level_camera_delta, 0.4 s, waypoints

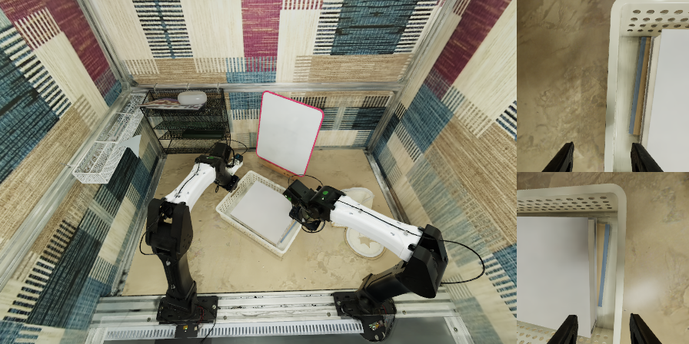R 154 733 372, -2 94 33, 83 20 -52, 45. L -125 750 540, 15 92 35, 84 6 -54, 47. Camera 880, -1 78 63, 100 1 0

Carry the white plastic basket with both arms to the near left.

R502542493487503491499 L510532505488502504499
